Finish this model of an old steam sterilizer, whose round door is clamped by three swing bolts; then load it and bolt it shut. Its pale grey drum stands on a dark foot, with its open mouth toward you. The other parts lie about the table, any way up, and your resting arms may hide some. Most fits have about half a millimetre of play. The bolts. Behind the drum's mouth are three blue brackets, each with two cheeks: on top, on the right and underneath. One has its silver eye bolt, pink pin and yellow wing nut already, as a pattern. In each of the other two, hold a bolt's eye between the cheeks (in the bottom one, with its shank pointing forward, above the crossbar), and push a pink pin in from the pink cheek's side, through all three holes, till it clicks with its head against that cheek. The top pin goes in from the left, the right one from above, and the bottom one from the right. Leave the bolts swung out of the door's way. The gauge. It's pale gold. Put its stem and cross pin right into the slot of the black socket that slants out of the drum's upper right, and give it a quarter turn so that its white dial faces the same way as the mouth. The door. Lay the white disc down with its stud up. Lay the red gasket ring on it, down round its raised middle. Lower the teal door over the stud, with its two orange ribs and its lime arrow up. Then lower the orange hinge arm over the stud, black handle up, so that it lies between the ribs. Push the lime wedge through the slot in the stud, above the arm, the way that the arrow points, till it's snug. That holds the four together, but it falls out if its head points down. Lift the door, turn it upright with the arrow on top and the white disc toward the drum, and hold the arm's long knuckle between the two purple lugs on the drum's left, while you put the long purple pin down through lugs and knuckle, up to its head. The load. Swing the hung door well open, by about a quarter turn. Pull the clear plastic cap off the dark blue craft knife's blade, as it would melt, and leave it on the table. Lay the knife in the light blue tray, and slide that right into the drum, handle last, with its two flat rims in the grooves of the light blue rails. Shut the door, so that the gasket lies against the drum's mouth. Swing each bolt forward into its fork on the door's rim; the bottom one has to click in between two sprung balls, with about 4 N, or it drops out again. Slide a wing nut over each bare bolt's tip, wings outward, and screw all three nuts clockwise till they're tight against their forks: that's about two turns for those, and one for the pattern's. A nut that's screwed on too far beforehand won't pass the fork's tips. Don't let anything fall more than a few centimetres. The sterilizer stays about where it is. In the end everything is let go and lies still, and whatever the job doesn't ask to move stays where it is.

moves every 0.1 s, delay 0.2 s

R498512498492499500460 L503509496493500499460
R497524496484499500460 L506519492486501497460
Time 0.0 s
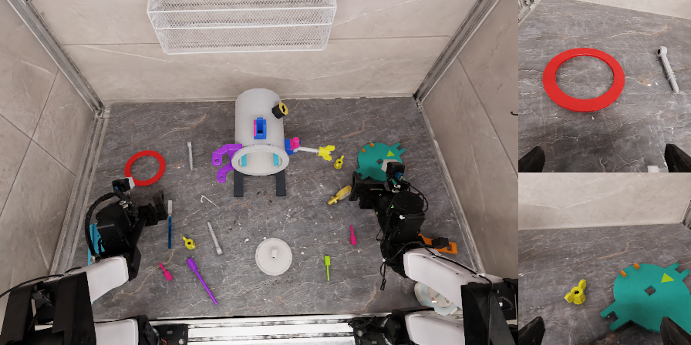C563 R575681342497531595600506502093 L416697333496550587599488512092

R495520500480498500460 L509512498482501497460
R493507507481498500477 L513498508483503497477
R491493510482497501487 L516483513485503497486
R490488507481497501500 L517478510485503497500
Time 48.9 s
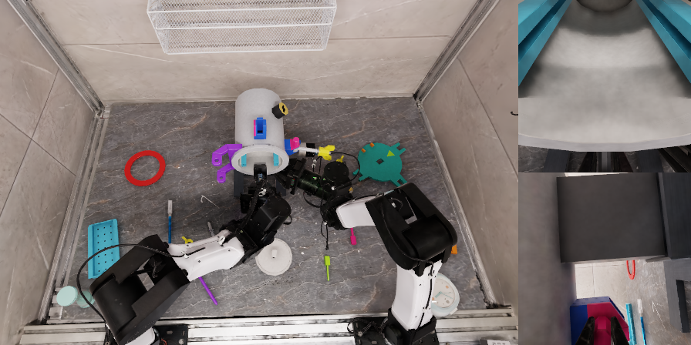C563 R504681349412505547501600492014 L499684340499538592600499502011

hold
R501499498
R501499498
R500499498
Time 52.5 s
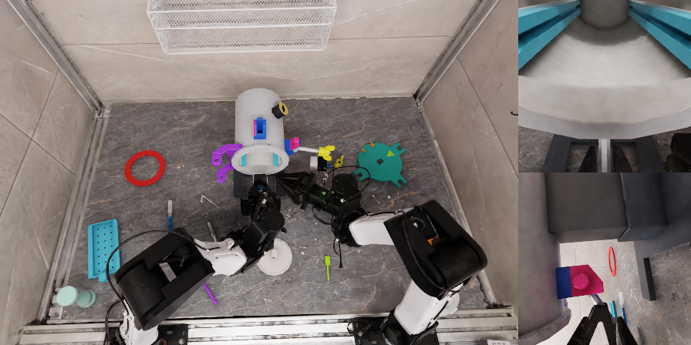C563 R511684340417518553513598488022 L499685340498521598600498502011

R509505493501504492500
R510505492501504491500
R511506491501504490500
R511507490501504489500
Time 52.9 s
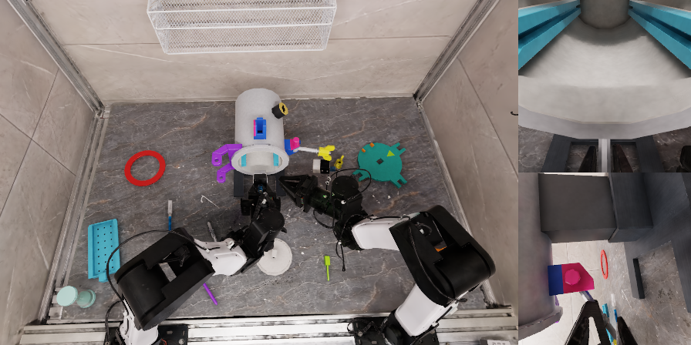C563 R513686338420523555519597487022 L499685340498521598600498502011

R512509489500503489500
R512511489499503488500
R515512490499503488500
R517512491499503487500
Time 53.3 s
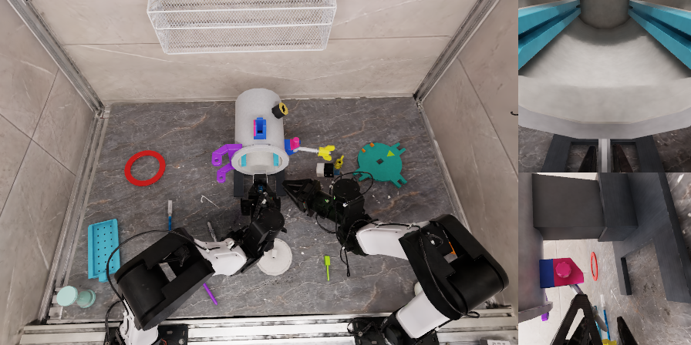C563 R515688336424530557527595486022 L499685340498521598600498502011

R519512493499503487500
R521512494499503486500
R524515493498503485500
R528518492497503484500
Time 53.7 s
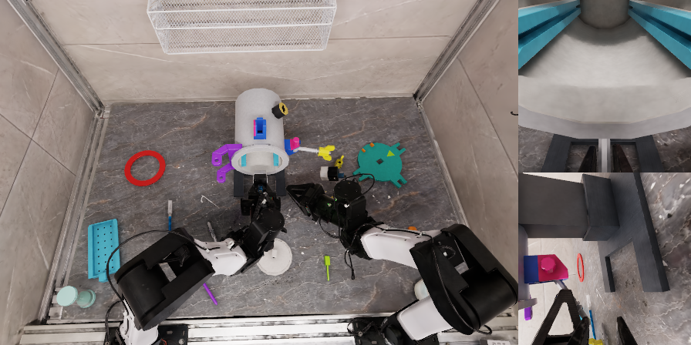C563 R519690333428538558536592484022 L499685340498521598600498502011

R533521488495503481500
R536523485494502479500
R540521482494501476500
R543520480494501475500
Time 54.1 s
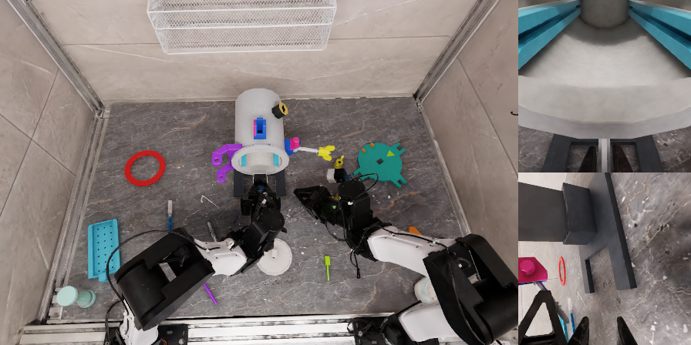C563 R525694332435549558548586482022 L499685340498521598600498502011

R541520479493500474500
R538520479493498474500
R533520480492497475500
R530516483492496476500
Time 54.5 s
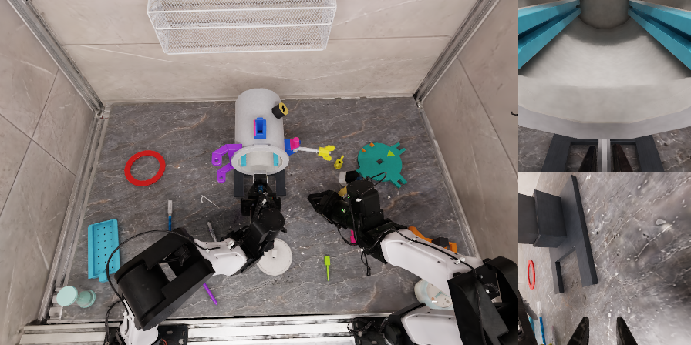C563 R536697328448563557565573479022 L499685340498521598600498502011

R527510486493496477500
R527505488494495477500
R528503485493494477500
R530503482492494477500
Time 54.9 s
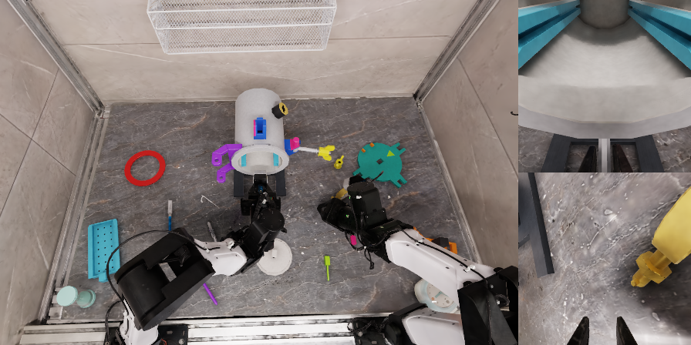C563 R543702323461577550580556477022 L499685340498521598600498502011

R531501479491493477500
R531500477491492477500
R531498476490491478500
R530496477490491479500
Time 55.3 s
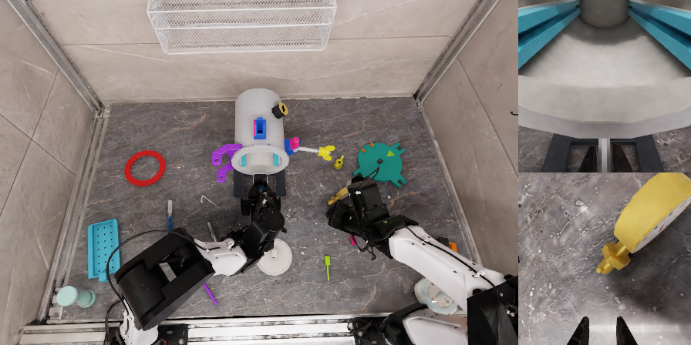C563 R550703319474587542591537480022 L499685340498521598600498502011

R524496482492494484500
R521495483493494485500
R520495484494495487500
R519493485494495488500
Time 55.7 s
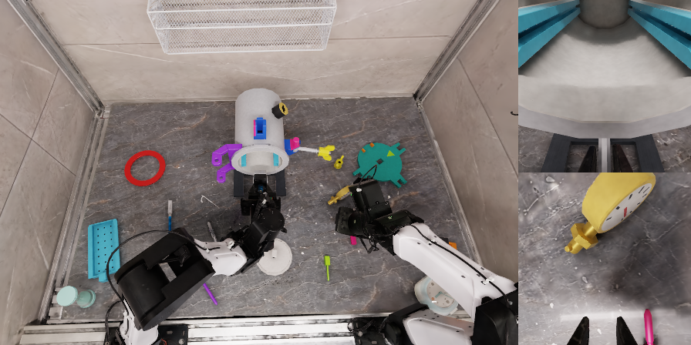C563 R557702314486593534597520486022 L499685340498521598600498502011

R515493489496496490500
R514492491497496491500
R513492492497496492500
R513490493497496492500
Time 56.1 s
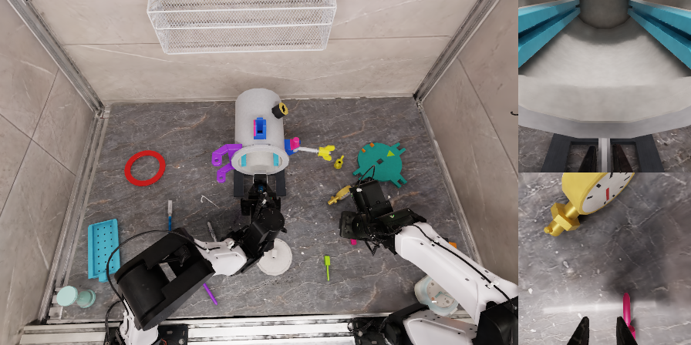C563 R560702310493596529599510490022 L499685340498521598600498502011

R512490494498496493500
R511490495498497494500
R511490495499497494500
R509491497499498495500
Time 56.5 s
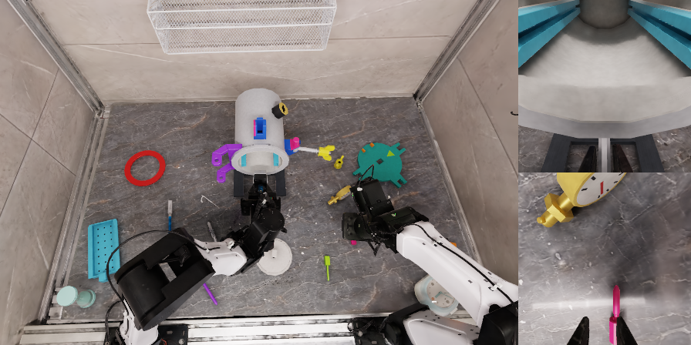C563 R562701309497596526600505494022 L499685340498521598600498502011

R508493498500499496500
R507494498
R506495498
R506495498
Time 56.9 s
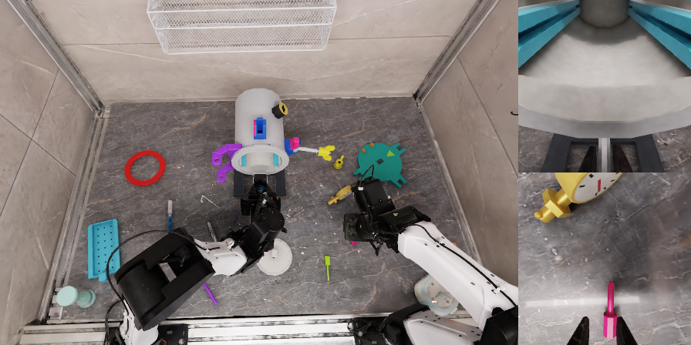C563 R563700308499597526600502497022 L499686340498521598600498502011

R506495498
R505495499
R503496500
R501498500
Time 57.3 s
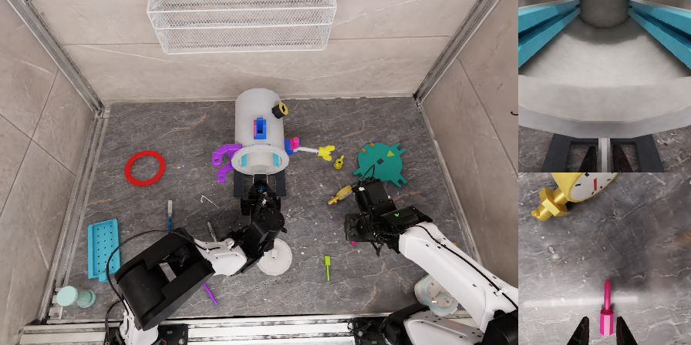C563 R564699308500597526600501497022 L499686340498521598600498502011

hold
hold
hold
hold
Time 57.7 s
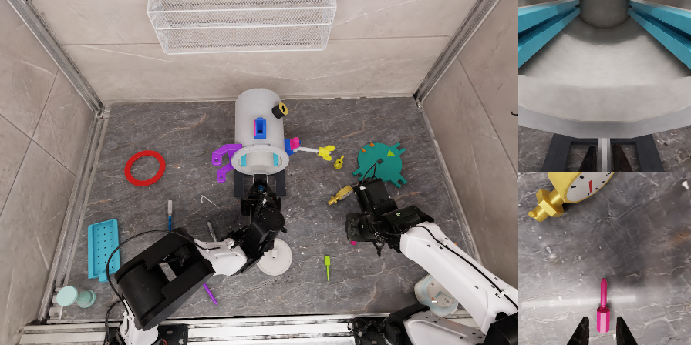C563 R565698308501597526600500496022 L499686340498521598600498502011

R499507508503501501500
R499513514505501501500
R499515516505501502500
R501522509
R501524502499500500500
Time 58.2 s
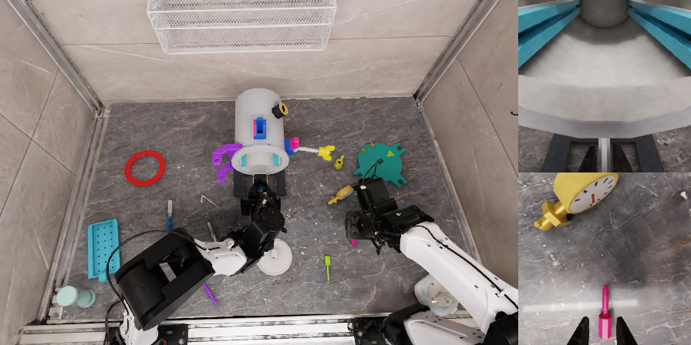C563 R564698310500596529600501496022 L499686340498521598600498502011

R501523499
R500521498497500499500
R501520497
R501518497
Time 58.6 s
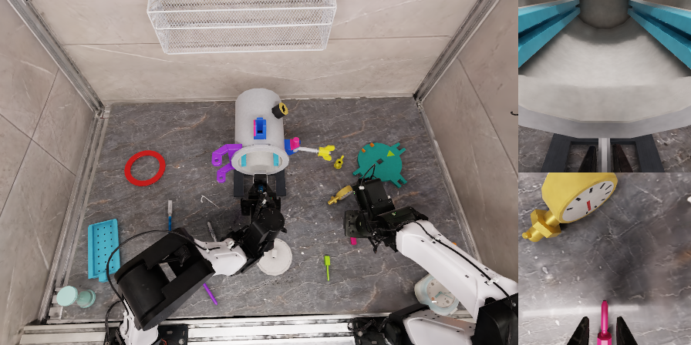C563 R565702312500595530600501495022 L499686340498521598600498502011

R502518495497500500500
R502518495496500499500
R502518494496500499500
R501516494496500500500
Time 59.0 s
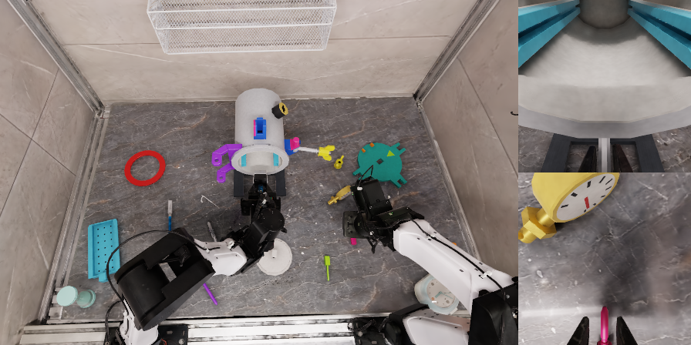C563 R565705312501596529600501495022 L499686340498521598600499502011

R501513494
R501512494
R501512494
R501512494
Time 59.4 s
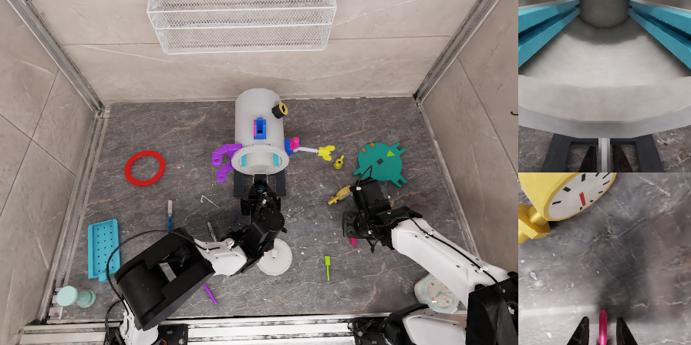C563 R565706312501596528600500495022 L499686340498521598600498502011

R500510494
R499506497
R498502499
hold
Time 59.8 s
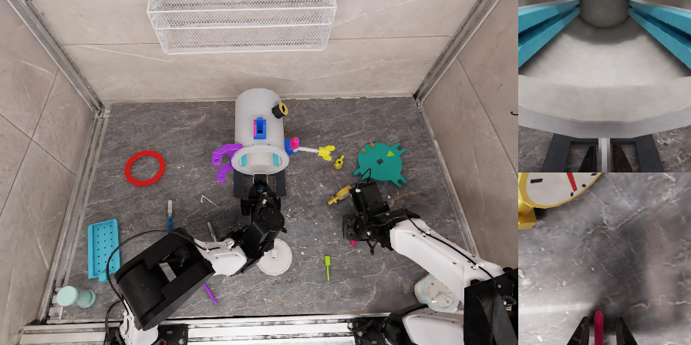C563 R566709311502597526600499495022 L499686340498521598600498502011

hold
hold
hold
hold
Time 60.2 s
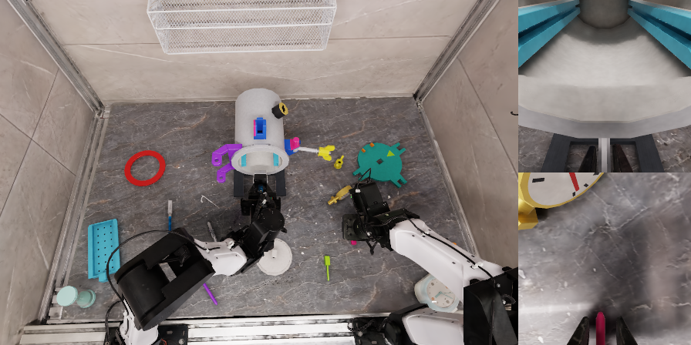C563 R565709311501596526600500495022 L499686340498521598600498502011

hold
R501500499500500499478 L500500500500500500519
R501500500500500499478 L500500500500500500519
R501500500500500499493 L500500500500500500515
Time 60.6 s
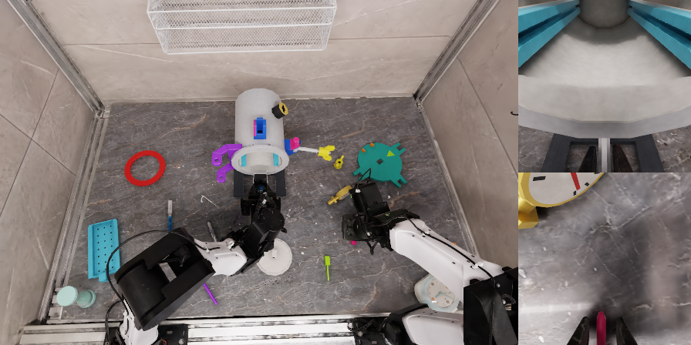C563 R565709311501596526600501495015 L499686340499521598600499502012

R501500500500500499495
R501500500500500499495
R501500500500500499495
R502501498499501499495 L497499495500498500500
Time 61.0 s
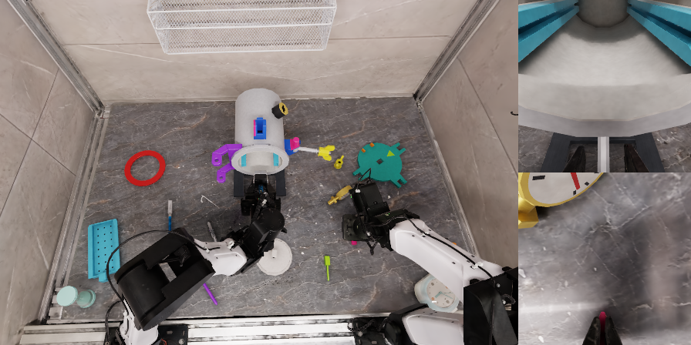C563 R565709311501597526600501495006 L499686340499522598600499501028

R503501495498501499495 L494499490500496501500
R503497493496501499495 L496497479500498501500
R502493490495502500495 L497493470499499500500
R495486490494503503495 L497488469499502499500
R488480492494504506495 L497484473499503497500
R480478495493506509495 L491486483499503498500
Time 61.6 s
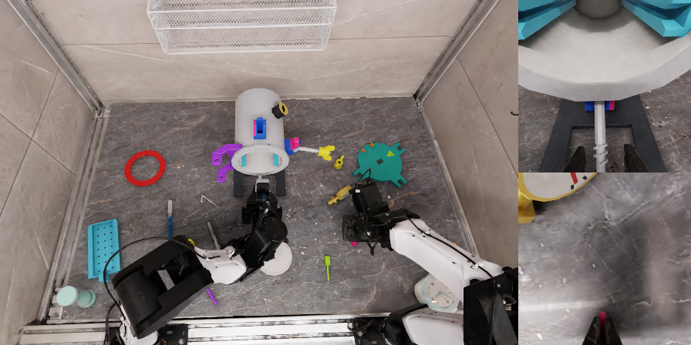C563 R566709310501597524600500495006 L500686333500523597600501499028

R473478496493508512495 L487489490498504498500
R467481492490510513495 L488491493497506499500
R466486487486511513495 L490492493497508499500
R464488484483513513495 L490492492496511499500
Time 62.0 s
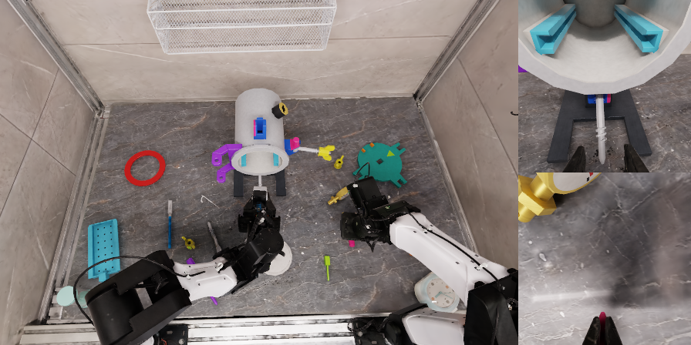C563 R561704308497598517599505490006 L499681326506524597600498494028

R464486483481514513495 L489494489495513499500
R463484481480515512495 L481493484495513500500
R462482480479516511495 L474491480496512500500
R472485483484513508495 L479495485497508501500
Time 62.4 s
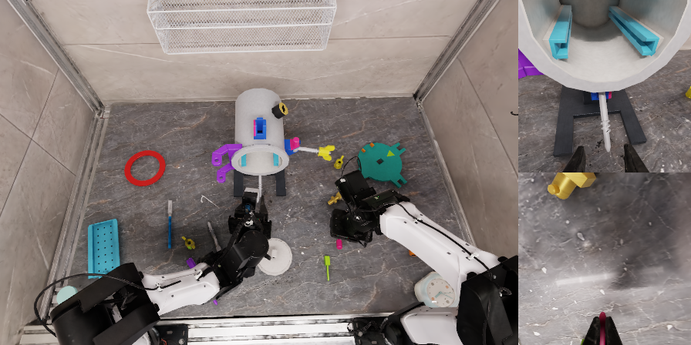C563 R552702305488599504597512479006 L495678323517527595599495484028

R473484481483513507495 L487499478498507502500
R472482480481514507495 L496505469497506504500
R470481481480514506495 L503511460497506507500
R472482482481513505495 L511508459498506506500
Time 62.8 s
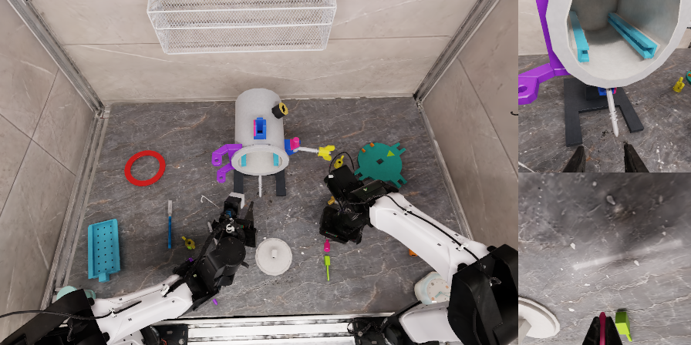C563 R543699301481598491593515466006 L489675316525528592597492476028

R476483481482512504495 L513508462499504506500
R482485483486510502495 L504509475500500505500
R484486485487509502495 L503506477500501503500
R485486487488508501495 L504503477501502502500
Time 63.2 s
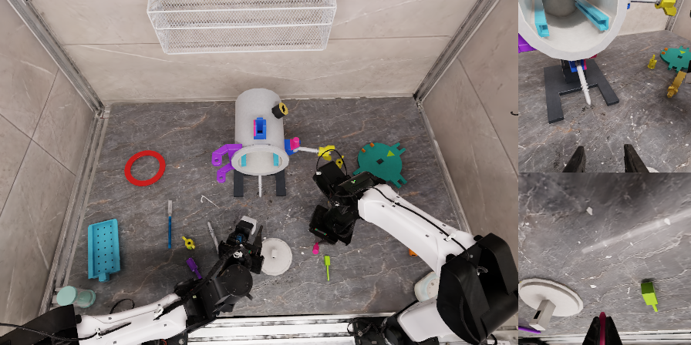C563 R536695298476595479588513454006 L496677302535532588593497464028

R484485487487508501495 L510502472500505502500
R483485487487508501495 L513502469500506501500
R482484487487508501495 L516501472500507501500
R483485488488507501495 L518499476500508501500
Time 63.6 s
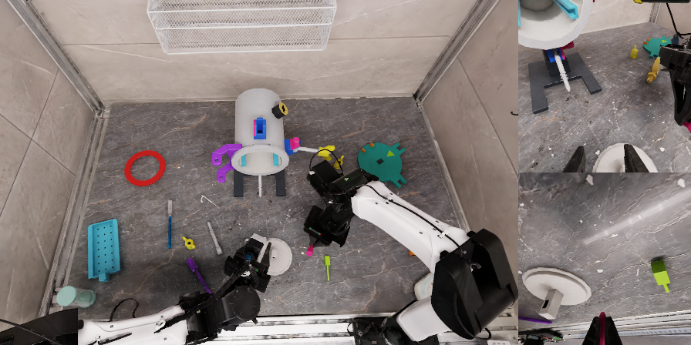C563 R532693295474593473585508448006 L501678293541533585590500457028

R485486489489507501495 L519497481500507501500
R488488490491506500495 L516497488500505500500
R491489491492505500495 L517496491499504500500
R492490492493503500495 L517496494499504500500
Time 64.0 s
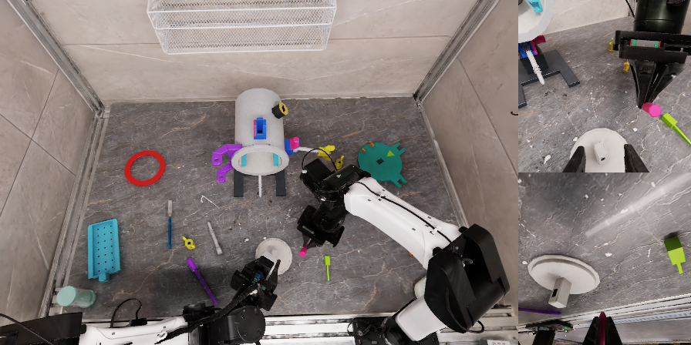C563 R528691294472590467582505443006 L506678284549534580585500448028

R493490493494503500495 L518496494499504500500
R494491493495502500495 L516496494499504500500
R495491493495502501495 L514498495500504501500
R495491494495502501495 L512498496500503501500
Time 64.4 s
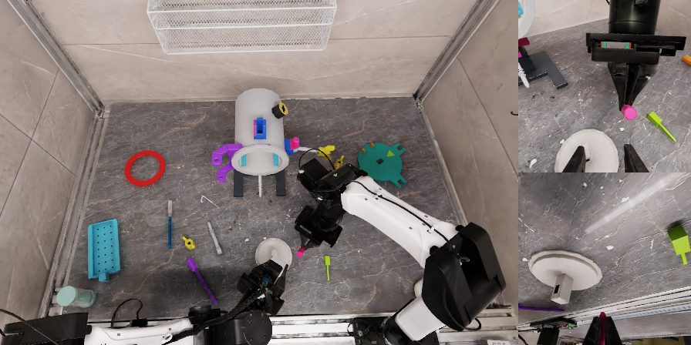C563 R526690293472589465581503441006 L510678282553535578583500444028

R495492495495502501495 L512498497500503500500
R496492495496502500495 L512497496500503500500
R496492495496502500495 L512496496500503500500
R497493495497501500495 L511495498
